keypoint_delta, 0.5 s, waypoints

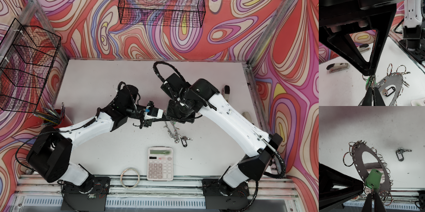R 72 688 344, -17 97 17, 96 20 -18, 2. L 39 711 351, 97 22 -14, -20 32 -93, 1. Camera 932, 1 87 50, 100 -1 0

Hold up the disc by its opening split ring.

R504500512490500469480499469 L506488515493511489496502472
